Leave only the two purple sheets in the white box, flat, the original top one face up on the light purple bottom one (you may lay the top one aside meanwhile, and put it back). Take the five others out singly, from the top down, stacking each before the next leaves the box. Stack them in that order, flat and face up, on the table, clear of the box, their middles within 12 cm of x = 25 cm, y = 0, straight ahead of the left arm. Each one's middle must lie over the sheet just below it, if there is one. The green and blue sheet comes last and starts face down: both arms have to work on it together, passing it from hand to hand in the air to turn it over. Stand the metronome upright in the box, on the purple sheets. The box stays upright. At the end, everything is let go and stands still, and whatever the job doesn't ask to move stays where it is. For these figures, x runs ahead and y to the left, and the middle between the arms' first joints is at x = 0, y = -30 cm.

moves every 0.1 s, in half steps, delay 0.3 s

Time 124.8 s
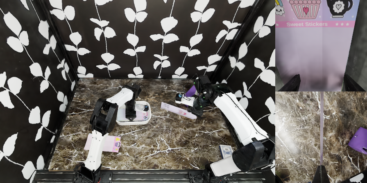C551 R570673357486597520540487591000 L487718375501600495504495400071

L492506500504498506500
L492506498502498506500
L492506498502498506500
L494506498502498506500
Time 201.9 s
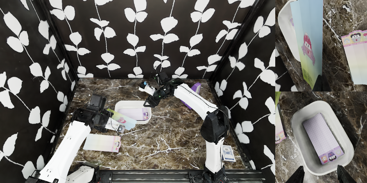C551 R511680377437577511547526584054 L468676342533586538458549424002

R530396449458542588500 L623454484539556472499
R537402432454534588500 L619450479539554470500
R544412414452524584500 L599452482533544475500
R548418402452516582500 L577458487527536477500
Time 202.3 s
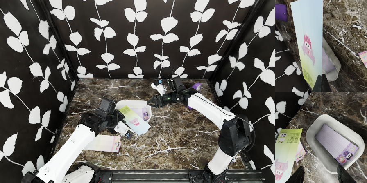C551 R517673371418555518554562557054 L486674340552577538444564447002

R549434388453506574510 L552464496521524483500
R549448376457498566510 L534472498515516487500
R546458374461490558513 L524478499510510490500
R545466376464488552508 L518480499508508492500
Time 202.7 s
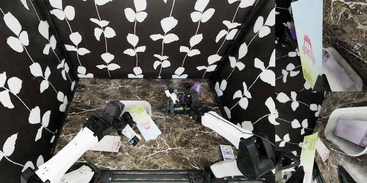C551 R526671355406529519533591525059 L497671337565568535442574465002

R534468400476488541507 L518482497506508492500
R527468423485488531500 L516484497506506492500
R514462457497492520500 L514486497506506494500
R509464478505496514500 L510490500504504496500
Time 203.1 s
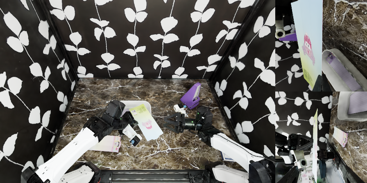C551 R534672336401510513510600499073 L498670337566566535443575468002

R503470488508498510500 L504494500
R504478492510500506500 L500496500
R504482494510500504500
R504486496510502504500
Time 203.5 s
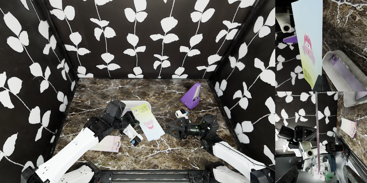C551 R535669331400503509503600494074 L500668337569563535444577471002

R504488496508502504500
R502494498506502502500
R500496500
hold
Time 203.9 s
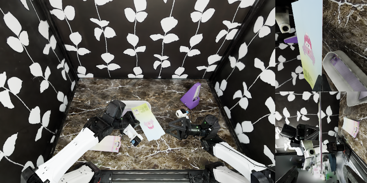C551 R536668330400501508501600497074 L500668337569563535444578471002

hold
hold
hold
R480502505500500500490
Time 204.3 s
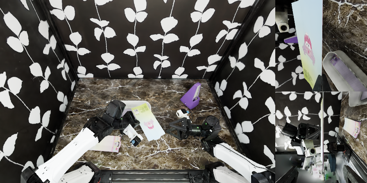C551 R536667330400501509500600499074 L500668337569563535444578471002

R460504506500500500490
R462504508500500500495
R463498514502502500487
R465490518504506502487
R463488520506506502493
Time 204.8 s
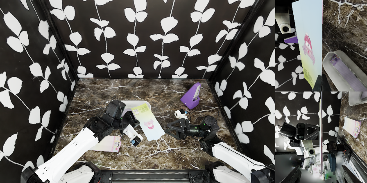C551 R531669329400502506501600497065 L500668337569563535444578471002

R465486516506504502500
R475486519506506502500
R479486517506504502492
R479488515504504502492
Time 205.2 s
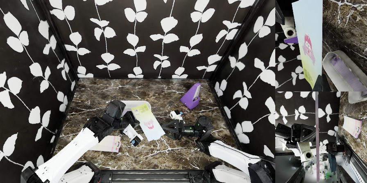C551 R527670330400502507502600496052 L500668337569563535444577471002

R477488513
R476488511504502502500
R476486511506502502500
R482486511506502504460
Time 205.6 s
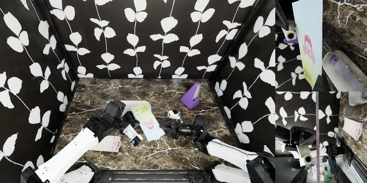C551 R524670331400502508502600496045 L500668337569563534444577471002

R488486511506502504460
R492488510504502502476
R492488508
R492490508
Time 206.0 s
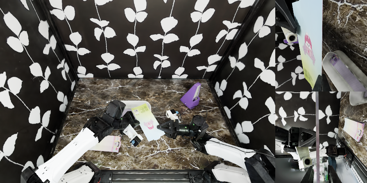C551 R522670331400502508502600497001 L500668337569563534444577471002

R494490508
R494492508
R496496506 L504496500
R498500506 L504496500
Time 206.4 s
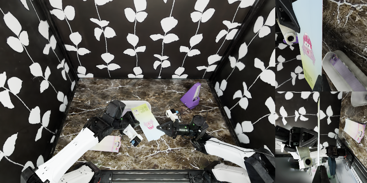C551 R522669332400501508501600499000 L499669337569564535443577471001

R498504504 L504496500
R500504504 L504496500
R500504504 L504496500
R500504504 L506496500
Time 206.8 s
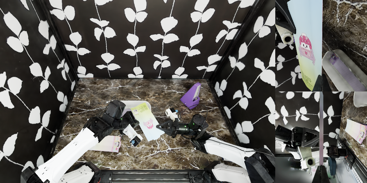C551 R521668332400501508501600500000 L499669337568564535443577471001

R500504504 L506496500
R500504504 L506496500
R500504504 L504496500
R500504504 L504496500
R500504504 L504496500
R500502504 L504496500
L506496500
L506496500
L506496498
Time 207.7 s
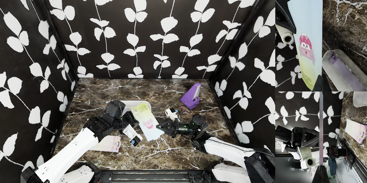C551 R521668332400501508501600499000 L499669337568564535443577471001

L506496498
L506496498500502498540
L506496498500502498540
R500498496 L500502500500500500540
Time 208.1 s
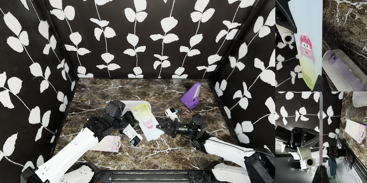C551 R521668332400501508501600499000 L499669337568564536443577470001

R499492486504492504500 L490514504500496506521
R499490484506490504500 L486518505498494508513
R499490484506490504500 L486518505498494508500
R499492486506492504500 L488518505498494508500
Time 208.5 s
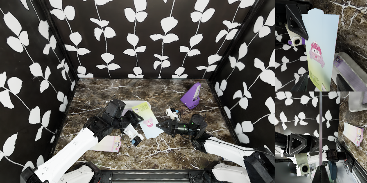C551 R521670335401503513503600496000 L501666337572560533446580473057

R502494490504494502500 L488518503498494508500
R502496494 L490518500498496506500
R502500496 L476500491498498506500
L463482482
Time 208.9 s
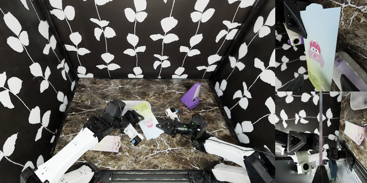C551 R521669333401501510501600498000 L501666337571561535446579472060

L437450473500498502500
L419418470502496498500
R483496515508502496500 L410412492504480492500
R463494528516502489500 L408430510500468490500
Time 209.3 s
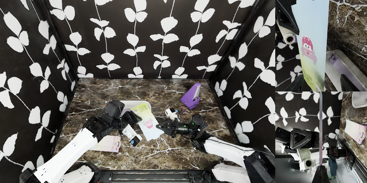C551 R521669333400501509501600498000 L496667336567565536443576468060

R428488555527502479500 L406462540495450486500
R403492576535504468500 L405476566493436482500
R390506583540504458500 L399472577497426478500
R385522579544504452500 L392464583503418476500
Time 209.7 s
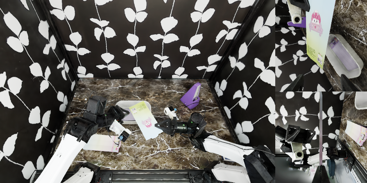C551 R516665335400502507503600506000 L479655340560562551453579460060

R387542565548500444500 L380458581509414474500
R388556553549496438500 L369456576513412471500
R395566535551490436500 L361456566515412471500
R405572522553486434500 L356456556517412471500
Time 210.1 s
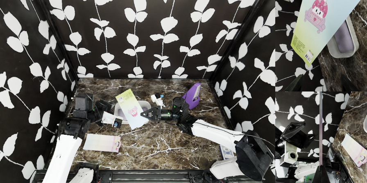C551 R496659347401515508517594531000 L461653351540559570481580443060

R418580504553480432500 L352456541521412471500
R430584491555476429500 L347454531525414471500
R443586479553470430500 L345452515531414471500
R453588472553466432500 L346448505533416473500
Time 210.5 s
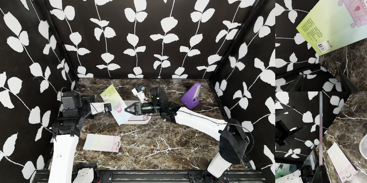C551 R476661352407536508534574558000 L439649359510552585517583447060

R464590466551462432500 L356448494535422474500
R474590461549460432500 L363446488537426478500
R486588453547456432500 L391452489533442482500
R496588448547454434500 L418460494527456487500
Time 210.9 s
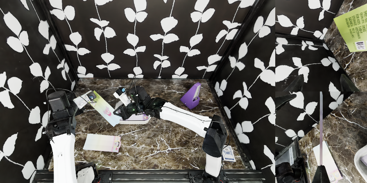C551 R463666348418556508537544582000 L415644359477544587547583470060

R506594448547456434500 L450470498520474493500
R510600450549458436500 L472474503516484497500
R516620463558470443500 L486472503514492501500
R519638477566482451500 L490474504512494503500
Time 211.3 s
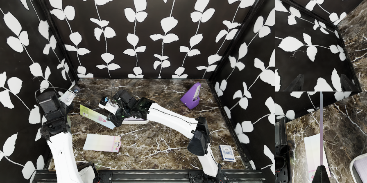C551 R457672340432573508524512596000 L401642357458539582559580492060

R521652483570492463500 L492476504510496504500
R512628489575498481500 L492476504510498504500
R495580482562502499500 L496480504508500504500
R481550473548506510500 L498484502506500502500
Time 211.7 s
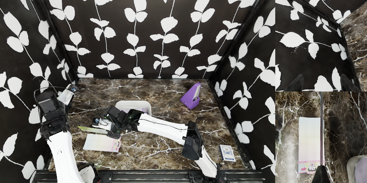C551 R459696331452586519507482598000 L400641357456537582560580496060

R479532483525508515500 L498490502
R484532493509508514500 L498494500
R492526498488508509540
R500526492474510505540
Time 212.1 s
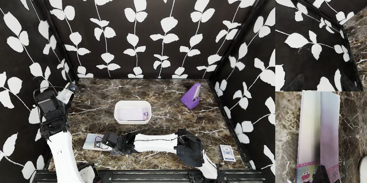C551 R459712323453580537502460591000 L399639357455534583559581498060

R504518496462508502540
R506508500454506500526 L504498502
R508504500450504498519
R512510491448504496506
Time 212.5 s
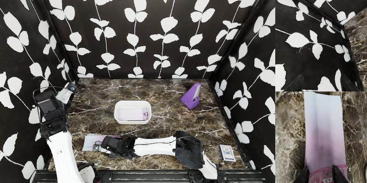C551 R456712321448579532505466594046 L399639357455534582559581499060

R520530509452502492500
R523546531456500490500
R523550529465500488500
R523548513475500487500
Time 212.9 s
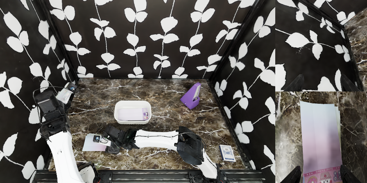C551 R455708324444581516508486599064 L399639357455534583559581499060

R519540487483498487500
R509530474489496488500
R509528476492496490500
R509528482492498490500
